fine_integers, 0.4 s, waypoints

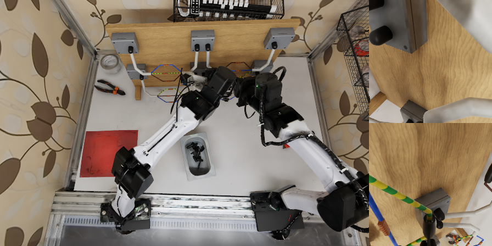R 433 -148 234, 81 31 -49, -53 2 -85, 1. L 459 -82 258, 82 -27 -50, 52 -3 86, 10. Camera 66 55 886, 32 -1 -95, -6 -100 -1
43280,-14813,23393,-16343,13895,-5952,74,45853,-8220,25823,16750,13830,6595,957

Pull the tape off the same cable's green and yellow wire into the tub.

42680,-14517,23754,-16589,12543,-4448,0,45869,-8666,25798,16716,13650,6415,88
